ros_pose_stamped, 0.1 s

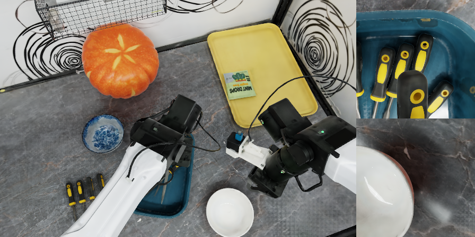R 220 -213 121, -1 31 -95, 55 -79 -26, 25. L 361 -52 96, 24 -11 -97, -47 -88 -2, 15. Camera 148 -3 754, 41 -13 -90, -31 -95 0
right_pose: {position: {x: 0.2203, y: -0.2128, z: 0.1210}, orientation: {x: -0.945, y: -0.287, z: -0.039, w: 0.150}}
right_gripper: {position: 0.0254}
left_pose: {position: {x: 0.3610, y: -0.0519, z: 0.0956}, orientation: {x: 0.961, y: -0.242, z: 0.129, w: 0.022}}
left_gripper: {position: 0.0154}

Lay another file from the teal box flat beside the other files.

right_pose: {position: {x: 0.2203, y: -0.2128, z: 0.1211}, orientation: {x: -0.945, y: -0.287, z: -0.040, w: 0.150}}
right_gripper: {position: 0.0265}
left_pose: {position: {x: 0.3620, y: -0.0560, z: 0.1110}, orientation: {x: 0.959, y: -0.246, z: 0.140, w: 0.033}}
left_gripper: {position: 0.0000}
